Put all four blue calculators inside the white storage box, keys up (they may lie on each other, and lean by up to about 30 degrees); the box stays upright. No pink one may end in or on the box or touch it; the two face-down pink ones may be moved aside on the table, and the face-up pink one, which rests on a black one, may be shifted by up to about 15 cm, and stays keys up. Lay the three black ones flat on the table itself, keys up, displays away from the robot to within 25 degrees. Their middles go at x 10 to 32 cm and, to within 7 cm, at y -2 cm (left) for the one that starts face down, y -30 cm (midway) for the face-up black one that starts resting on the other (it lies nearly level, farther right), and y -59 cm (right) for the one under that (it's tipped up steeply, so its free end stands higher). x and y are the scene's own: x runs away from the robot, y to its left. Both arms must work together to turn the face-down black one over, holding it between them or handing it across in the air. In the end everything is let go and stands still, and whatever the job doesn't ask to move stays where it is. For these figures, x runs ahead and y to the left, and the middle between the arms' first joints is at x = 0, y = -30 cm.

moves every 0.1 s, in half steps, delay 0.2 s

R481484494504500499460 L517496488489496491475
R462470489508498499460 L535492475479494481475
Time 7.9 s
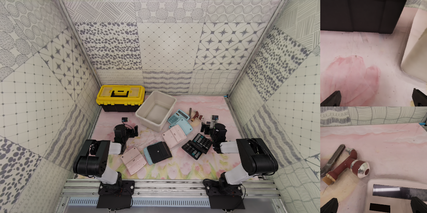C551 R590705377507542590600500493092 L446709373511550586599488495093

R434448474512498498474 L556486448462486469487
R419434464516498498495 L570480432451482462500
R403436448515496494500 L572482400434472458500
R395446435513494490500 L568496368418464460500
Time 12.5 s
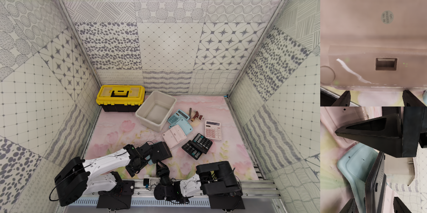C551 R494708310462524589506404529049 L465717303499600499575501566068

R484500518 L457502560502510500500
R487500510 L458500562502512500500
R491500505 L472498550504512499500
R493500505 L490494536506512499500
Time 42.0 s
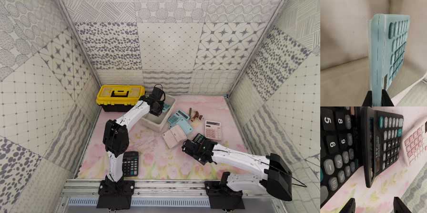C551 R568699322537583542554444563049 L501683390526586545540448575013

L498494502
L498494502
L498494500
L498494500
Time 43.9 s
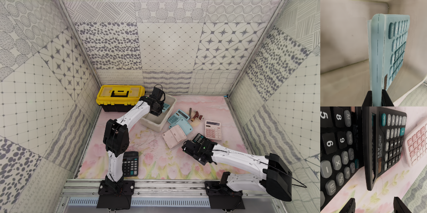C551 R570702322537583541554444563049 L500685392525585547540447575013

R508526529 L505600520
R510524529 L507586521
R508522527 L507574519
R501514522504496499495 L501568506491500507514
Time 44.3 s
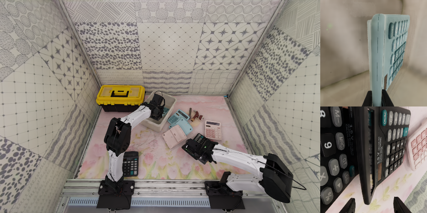C551 R572706324537583541554445563049 L500698392525585547540447575013

R496508517504496499495 L493566493481500512506
R496504513504496499460 L488566483474502517507
R499502508502498498460 L483564474470502518500
R499504504502500498475 L483556474472502516535
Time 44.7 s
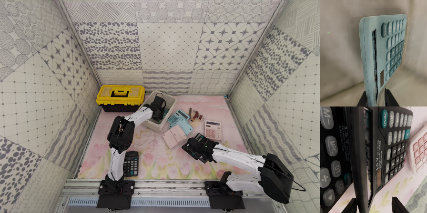C551 R573708326536583542554445564035 L502704395524586546541448575021

R496504502502500498491 L485548478477500513534
R496504502502500500491 L487544479481500511518
R498504502502502500491 L487544476483500510500
R498504502 L485548476483500510500
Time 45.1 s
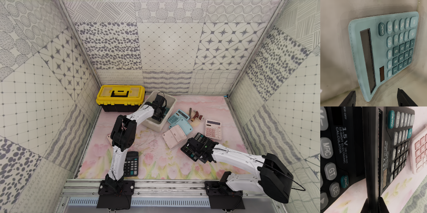C551 R573708327537583542553444564010 L502705395522589541543454577054

R498504502 L485550476483500510500
L487548477483500510500
L487548477485500508500
L487542479487500508500
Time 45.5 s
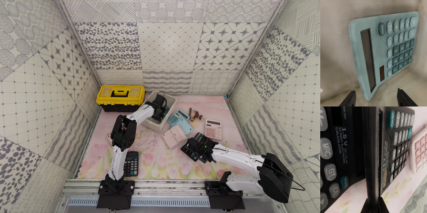C551 R573709327537583542552444564010 L502706395521589540543455578054

L490526485491500505500
L492516487494500503500
L495512491
L495510495
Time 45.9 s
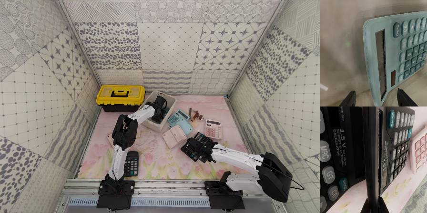C551 R573709327537582543553443563010 L501710393519592536545460580054

hold
hold
hold
R498502498 L507494509
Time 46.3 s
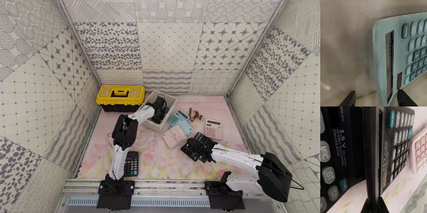C551 R573709327537582543553443563010 L500711392518592534545462581054

R498502496 L512490517
R484488488 L505472505
R469474482 L497452490
R458460475 L494420485
R455448478 L497388490
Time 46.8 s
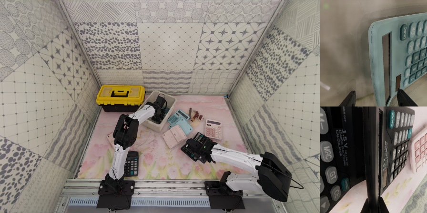C551 R572709326537582543553443563010 L500712393517593533545462581054

R481432492511514509491 L503348494516508500500
R505420505522524513491 L507320495526516501500
R513400523534524532491 L501312462532540516500
R507380535543520549491 L497314432536560530500
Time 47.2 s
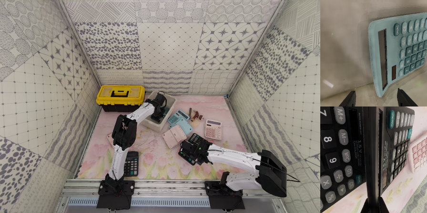C551 R564703323534583543555445563010 L499703392516593533547463581054

R480374545544498559491 L494334404536580546491
R456378548542476561491 L488354391535590556491
R427390544539452553491 L475378388534594562495
R409392542542436547491 L465398388533596568500
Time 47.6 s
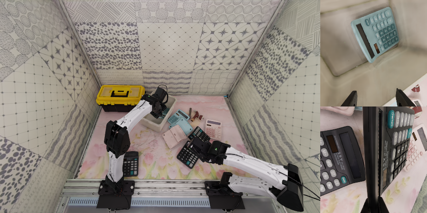C551 R564690326517582555572452550010 L500678382516589542572460557049

R397404533543426535491 L462406392533596570500
R394412526544418527491 L460406394537598570500
R393422518547418520491 L458406397539598568500
R395422514549418520491 L457408399541598567500
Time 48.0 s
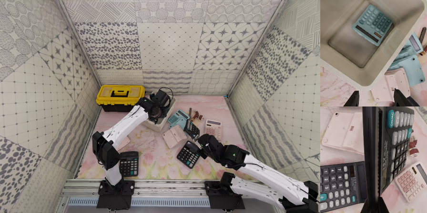C551 R553679329481573565566460564010 L498664365512587548598481510046

R405424510551424518491 L457408403543596565500
R413420511551432518491 L458414407543596565500
R420418508553438519491 L456418409545596565500
R424416506555440519491 L454422409546594563500
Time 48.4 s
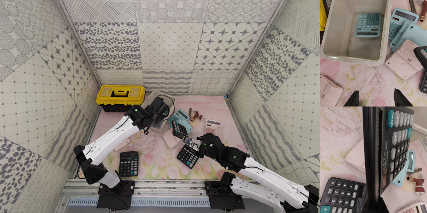C551 R541677328454565561540454579010 L493652349513581557591514460046

R426420504559440519491 L454430411548594560500
R428422503561440518491 L456434413550594558500
R430428503563440518491 L457442417550594558500
R432430501565440520491 L461448418552594556500
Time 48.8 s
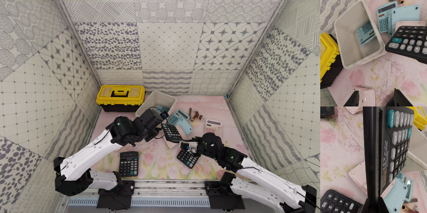C551 R532675327436554554518442580010 L488642333522573565553547429046

R435430498569440519491 L464460422551594554500
R439428496571440521491 L466470424549594552500
R443426495576440524491 L472482427549594550500
R447428493580442526491 L479490428547596548500
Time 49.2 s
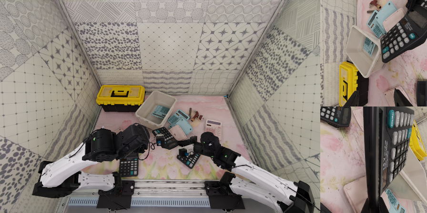C551 R524676326421545542497429570010 L484635319537566566498571430046

R452436484586438527491 L487502429546596544500
R455440478592434528491 L491508431544596543500
R461438467603428533491 L498512436541590537500
R464434454610424540491 L500512441536584530500
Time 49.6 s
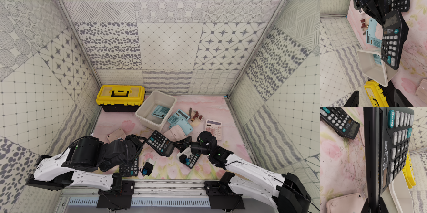C551 R517677324410532528484414548010 L481635306553564556450577460046

R470416443611426546491 L510518450529572524500
R476404439607430551491 L516520456522562517500
R487394443597442550491 L514506468513542506500
R494402450585454547491 L513492478505526495500
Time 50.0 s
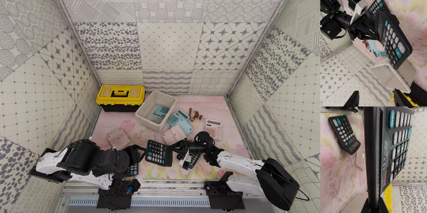C551 R512678319401516503485402509010 L481640298560566544427568499046

R500420468563470536491 L510482485498516488500
R502438484544484527491 L509482489496510486500
R501452494531492518491 L507482489496506486500
R502460502522498515491 L505482491496504486500
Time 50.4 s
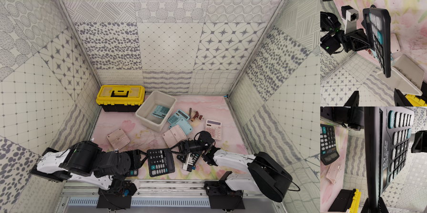C551 R510670312401501483503403478010 L482642296562568540423563513046

R501466504520500512491 L503484494496502488500
R501468506517500510491 L504488498497500492500
R499472508513502508491 L504494498
R499474508509502507491 L502496498
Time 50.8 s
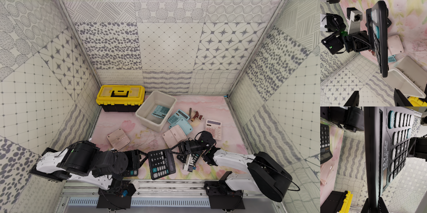C551 R511668310402498480507404472010 L482640295565565538426566514046

R501480506507502505491
R501490504
R500494502
hold
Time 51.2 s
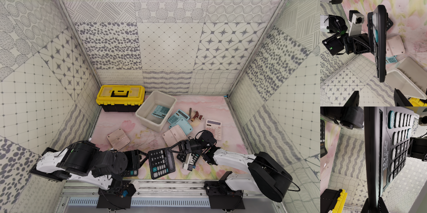C551 R511665311402496480510406467010 L483640295566565537427567514046

hold
hold
hold
hold
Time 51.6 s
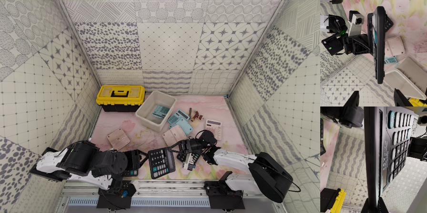C551 R511664311402496481511407466010 L483640295566565537427567513046

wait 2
L504518503502498498500
L507532505505496493500
L515540510505496493500
L524532515503498494500
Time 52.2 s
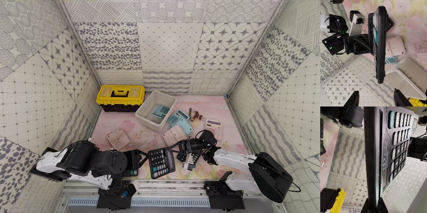C551 R511664311402496481511407466010 L483641295567564537427568513046

L539522521503498494500
L547526522501502494500
L548528514501506496500
L548526512501508496500
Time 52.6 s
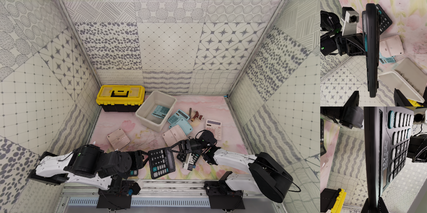C551 R511664311402496481511406467010 L485647298565563541427568510046

L541518505501510496500
L533514506501508496500
L522508501501508496487
L514506500502506498487
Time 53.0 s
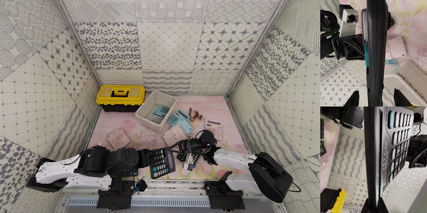C551 R511664311402496481510406467010 L490651300566563541428569511046

L510506499502504500493
L506508501
L506508501
L504508501
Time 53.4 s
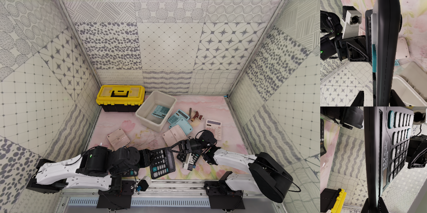C551 R511664311402496481510406467010 L492650300568562540429570512034

L504508499502502500466
L502504500502502500466
L504498501500502498484
L504498499500502500483
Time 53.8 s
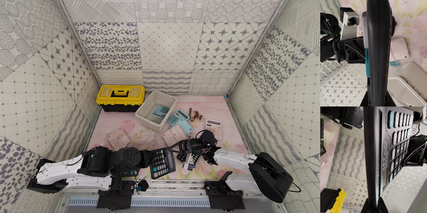C551 R511664311402496480511406466010 L492652300567562540429569513017

L504498499500502500483
hold
hold
R500502500498500500528
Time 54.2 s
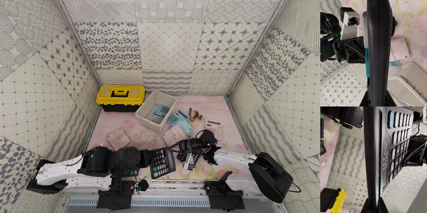C551 R511664312402496481511406466010 L492652300567562540429569513017

R500502500498500500528
R500502500500500500521
L498494500
L496492501
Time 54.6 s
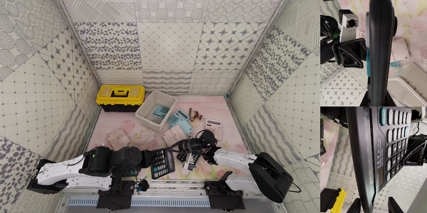C551 R511664312402496481511406467036 L493653300567563539428568514017

L496492502
R523506505 L498494502
R548506510 L498494502
R577514520491502495500 L498494500
R593524520481500492500 L498496500
R575540531449502482500 L505512505492484497490
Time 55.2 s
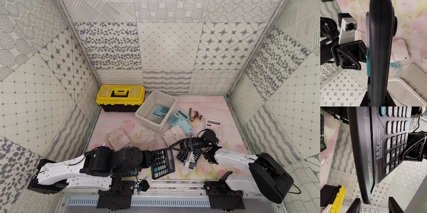C551 R514663315401495484510407466036 L493653300567564539427567514017

R548554542420504476500 L509528511484470498490
R529564551397506471500 L515554520478446499490
R520566560385512471500 L517576526472428500490
R522568562379518469512 L516592530475410495490
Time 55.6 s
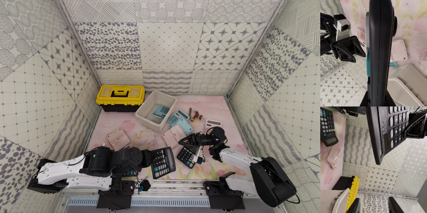C551 R525667323400499492502401484036 L493653301565564541429570505017

R525572553373520470512 L511592535480398486490
R529574549371526470506 L504578534493400479490
R534576542369530471500 L496560535502406471490
R539576533369532471500 L494544531512418468490
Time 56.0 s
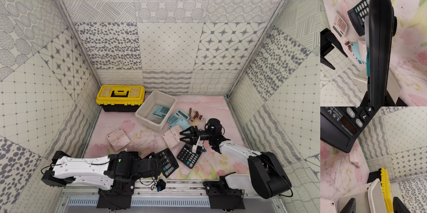C551 R528673335400509500491407535048 L498669303545572553431566470017

R542572529371534470500 L491538527516428470490
R549570518371536468500 L491534523520438471490
R552566509371538468500 L491532523525444473490
R558564497371538468500 L489528522527454474490
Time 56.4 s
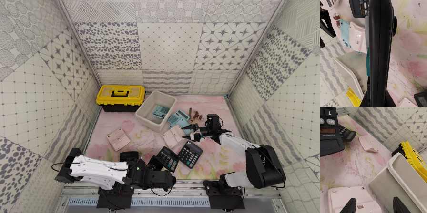C551 R533681345404525508491440580048 L500678304531567568455573448017

R563562486371540466500 L486522520527462478490
R567558475373540466500 L486520518528468480490
R568552465372538464500 L486520516530470482490
R569550455372536464500 L486526514530474486490
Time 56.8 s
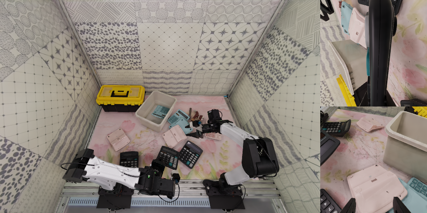C551 R542688351411545509505490599048 L500684305523559577476580446017

R570548449374534462500 L483530512531478488490
R565544439380530463500 L479538513531480492490
R558540434389526466500 L477546513531482494490
R539536430404520472500 L476554513530484500490
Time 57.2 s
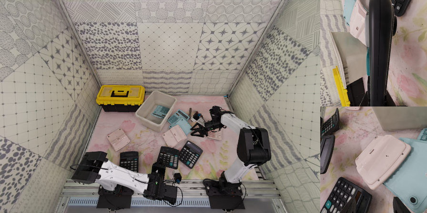C551 R552695353422563497526537589048 L501691305518552584491586449017

R525534430416516477500 L476558513529488502490
R512520440440512486500 L479532513525494503490
R504506453459508491500 L483506512523498503490
R500494466471504498500 L487484512521502503490
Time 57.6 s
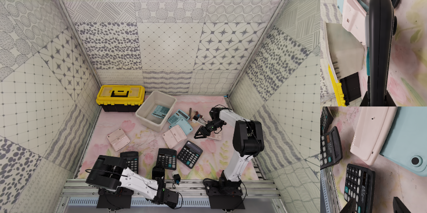C551 R559702348431569479543562565048 L499702305511546588496589454017

R498492470478504501500 L486482514521504507490
R496490472480502505500 L485482512520504512490
R496492472480502505500 L483484512520504514490
R497492474482502504500 L481484512520504516490
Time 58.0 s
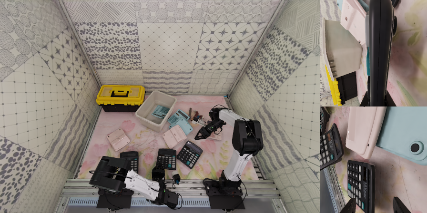C551 R560703346434570475547565560048 L500704305512545589502589455017

R495494480486502504500 L481484512520504516490
R496494486493502505500 L481484512518504516490
R495496493495502505500 L483488510514504514490
R496498497 L487490508509502511490
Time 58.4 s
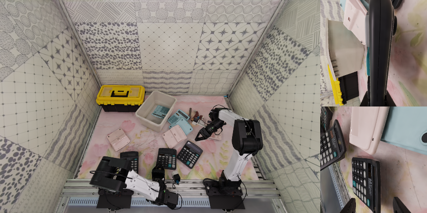C551 R560703344433569471547569555048 L500703306512542590501591458017

R498500496 L492494503505502507490
L496498501
hold
hold
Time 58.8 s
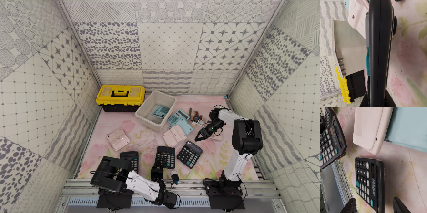C551 R559702343432567470546571554048 L498702307511538592496593463017

hold
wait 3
R489518495 L495522495498498498490
R478534489 L491540491
R468544488 L489552489498496496490
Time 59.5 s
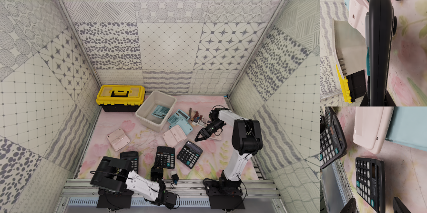C551 R559702342432566470546571553048 L497702307511537592495593463017

R457544494506500499500 L491552489495494491490
R458538503510502501500 L497548480488492487514
R465532507510504501500 L500548472484494488500
R473522512510504501500 L500550468481494490500
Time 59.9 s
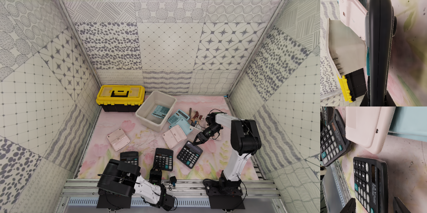C551 R555709338432566467545573552048 L495708306510536593492593465017

R478514515510504501500 L498552468477492493492
R484506516508504501500 L497536478479492495526
R490500513506504501500 L498522486483492494529
R494498513506502499460 L499504494485492494518
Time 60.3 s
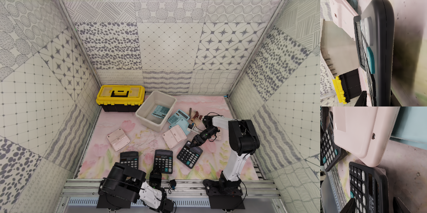C551 R551713337432566468545572553048 L495713302511539591493592462032

R493498511506502499460 L500494498487494496500
R495500511506502499472 L497486478487494496500
R497500510504500499489 L495482460490494497500
R498502512504500499489 L492462457490494499500
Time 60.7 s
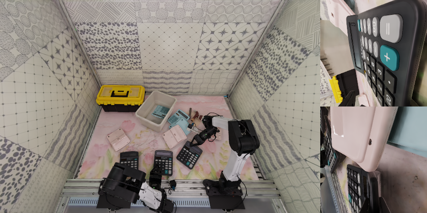C551 R551713338432566469546572553012 L495713301511541591495591460055

R500502512504500499489 L487442465490492499500
R500480512 L505424491494488503500
R500458512 L527408509494486503500
R505426505504498498490 L572416529499486504500
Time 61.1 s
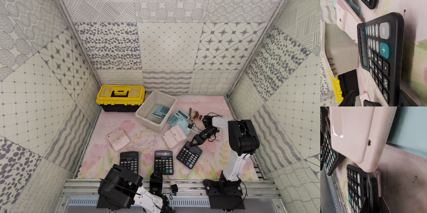C551 R551713338432566470546572552012 L497707295514542590496591459055

R511398494 L599430550503486510500
R533374478511488489490 L607446561508492515500
R553368461518480480490 L604462559511496521500
R569392459532466464490 L583472550509500519500
